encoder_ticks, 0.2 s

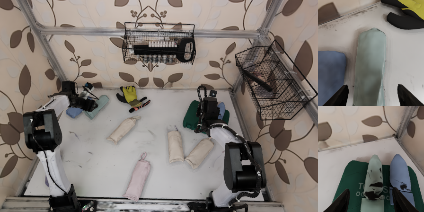R joints 4 92 55 6 16 11, 461 -318 153, 84 -22 -50, -27 -96 -3, 62. L joints 10 123 95 -31 20 29, 533 343 81, 56 -26 -79, -41 -91 1, 70. Camera -142 -67 885, 64 1 -77, 2 -100 0
2092,3093,2670,2115,2233,2176,62,2161,3449,3131,1697,2274,2374,70

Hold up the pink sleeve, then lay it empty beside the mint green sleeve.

2085,3077,2660,2047,2158,2115,62,2127,3337,2998,1716,2250,2347,70
